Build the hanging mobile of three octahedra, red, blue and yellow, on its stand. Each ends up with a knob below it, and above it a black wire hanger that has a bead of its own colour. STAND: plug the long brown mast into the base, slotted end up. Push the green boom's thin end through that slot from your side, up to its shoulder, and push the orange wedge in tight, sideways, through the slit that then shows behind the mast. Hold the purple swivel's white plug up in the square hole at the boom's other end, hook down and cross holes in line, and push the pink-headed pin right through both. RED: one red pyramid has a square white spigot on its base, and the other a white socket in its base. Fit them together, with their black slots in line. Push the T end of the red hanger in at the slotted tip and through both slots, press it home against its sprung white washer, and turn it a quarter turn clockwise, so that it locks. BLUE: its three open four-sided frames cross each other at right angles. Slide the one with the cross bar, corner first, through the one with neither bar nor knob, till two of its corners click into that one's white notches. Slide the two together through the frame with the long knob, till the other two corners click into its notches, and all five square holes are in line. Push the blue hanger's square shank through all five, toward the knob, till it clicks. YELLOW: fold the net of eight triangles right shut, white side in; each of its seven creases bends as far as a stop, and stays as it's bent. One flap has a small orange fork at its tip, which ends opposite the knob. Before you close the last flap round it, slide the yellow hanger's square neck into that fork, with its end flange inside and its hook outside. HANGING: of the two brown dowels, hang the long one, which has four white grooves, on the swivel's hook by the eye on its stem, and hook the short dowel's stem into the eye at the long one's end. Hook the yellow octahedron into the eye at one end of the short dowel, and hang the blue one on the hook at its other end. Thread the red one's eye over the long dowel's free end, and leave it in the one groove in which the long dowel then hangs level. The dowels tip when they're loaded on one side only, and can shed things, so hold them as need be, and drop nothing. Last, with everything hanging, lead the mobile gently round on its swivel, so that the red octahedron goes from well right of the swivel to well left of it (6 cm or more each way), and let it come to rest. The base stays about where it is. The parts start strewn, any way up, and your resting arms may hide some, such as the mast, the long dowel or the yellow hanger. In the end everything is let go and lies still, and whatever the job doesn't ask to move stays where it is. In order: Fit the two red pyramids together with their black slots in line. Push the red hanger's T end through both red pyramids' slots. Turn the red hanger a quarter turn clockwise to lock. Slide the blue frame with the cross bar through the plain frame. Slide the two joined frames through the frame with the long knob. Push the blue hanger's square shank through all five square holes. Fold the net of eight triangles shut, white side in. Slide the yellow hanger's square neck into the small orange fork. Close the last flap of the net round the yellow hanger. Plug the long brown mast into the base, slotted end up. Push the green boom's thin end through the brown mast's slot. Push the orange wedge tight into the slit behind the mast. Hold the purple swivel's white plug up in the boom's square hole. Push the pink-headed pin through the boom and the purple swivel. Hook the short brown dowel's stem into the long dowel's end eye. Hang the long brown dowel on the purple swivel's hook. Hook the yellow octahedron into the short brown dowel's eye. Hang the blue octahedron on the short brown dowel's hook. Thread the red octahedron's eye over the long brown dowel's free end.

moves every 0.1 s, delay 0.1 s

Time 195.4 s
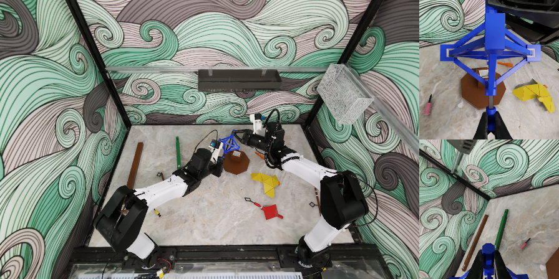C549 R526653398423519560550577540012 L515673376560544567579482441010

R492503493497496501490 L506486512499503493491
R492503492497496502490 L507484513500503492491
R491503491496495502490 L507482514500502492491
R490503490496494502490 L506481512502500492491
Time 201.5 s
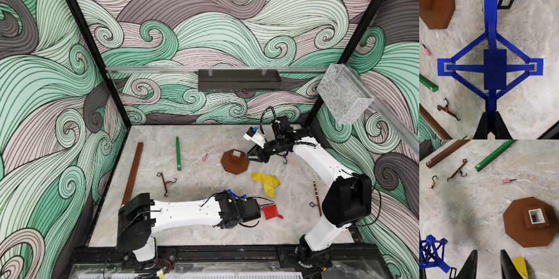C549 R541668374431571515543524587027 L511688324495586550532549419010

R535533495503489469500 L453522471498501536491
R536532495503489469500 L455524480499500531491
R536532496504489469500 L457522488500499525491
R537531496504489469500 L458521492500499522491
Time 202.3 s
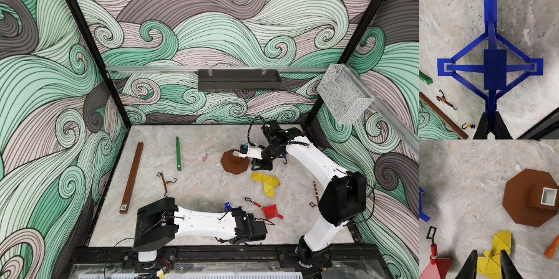C549 R547678367462592508518499598027 L509697316481585550521553418010

R538526495501493473500 L461506494499501521491
R536520498502495476500 L461506493499501521491
R535517499502496478500 L463505494499501520491
R534517498501497479500 L469500495499500516491
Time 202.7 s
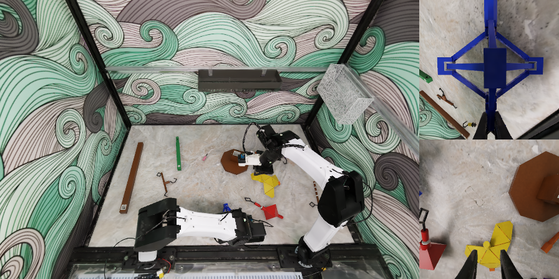C549 R551684364477597507506494600027 L506699315477584550518554418010

R533514499502497480500 L475496498500500512491
R530511501502499482500 L479497497499499511491
R530510500502499482500 L483497497498499509491
R530509500503499482500 L487498497498500507491
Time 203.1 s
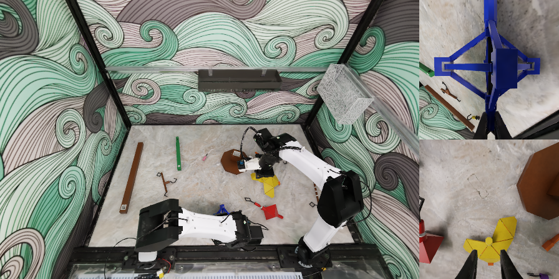C549 R553687362486599506498493600027 L502699315471581551514556418010

R530509500502499483500 L493499498498500504491
R528506503502501486500 L497500498
R526503505502502488500
R525503505502503489500
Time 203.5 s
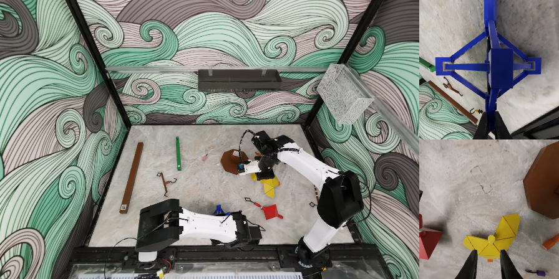C549 R554688361492599507494493600027 L499698315466580550511556418010

R525503505502503490500 L502501499
R524503505502504490500 L502500499
R522502504501503491500
R518501504501503493500
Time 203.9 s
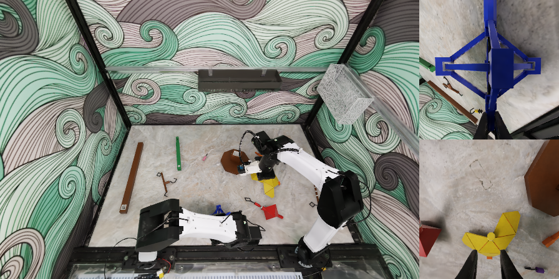C549 R556689361495600508493492599027 L499698315466580550511556418010

R514501502501503494500
R508500500500501496500
R504501499
hold
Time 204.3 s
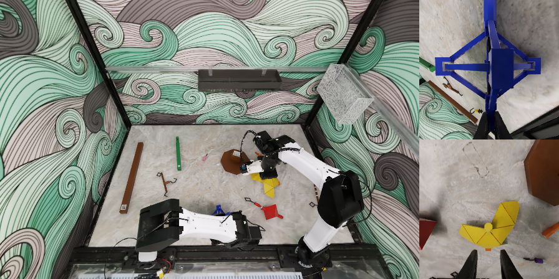C549 R560689362501600509495491599027 L499698315466580550511556418010

hold
hold
hold
hold
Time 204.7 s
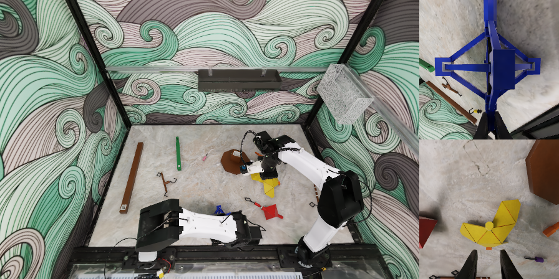C549 R560689362502600509495491599027 L499698314467580549511555417010

hold
R499500500500500501508 L501500501501500499516
R499500500500500501508 L500500501501500500516
L500500501501500499513
hold
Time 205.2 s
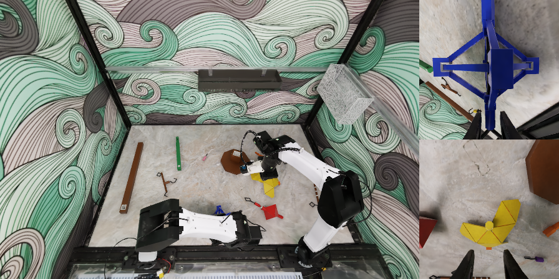C549 R560689362502600509495491599034 L499699314467581549511554417024

hold
hold
hold
L499499502
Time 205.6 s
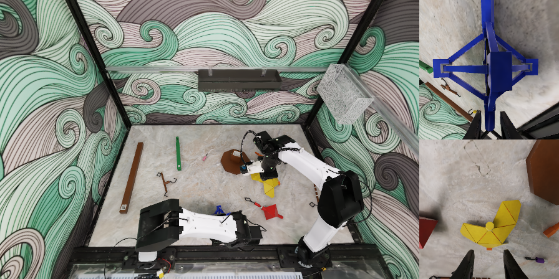C549 R560689362501600508495492600034 L499699314467581549511554417024

L499499501
R501500501500501500500 L499499501
L499499501
L499499501
hold
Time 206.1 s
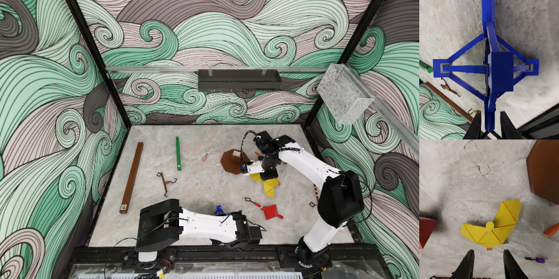C549 R560689362501600508495492600034 L499699314467581549512555417024

hold
hold
hold
hold
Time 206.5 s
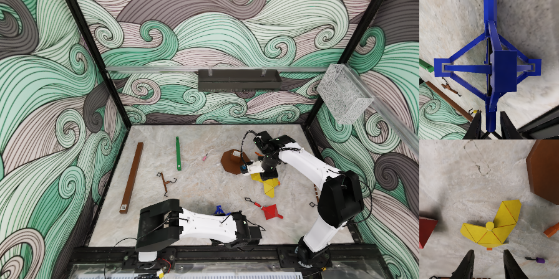C549 R560689362501600508495492600034 L499699315467580550511556418024

R501512502
R502522503501501499500
R502525503
R502524505
R501521508502502500500
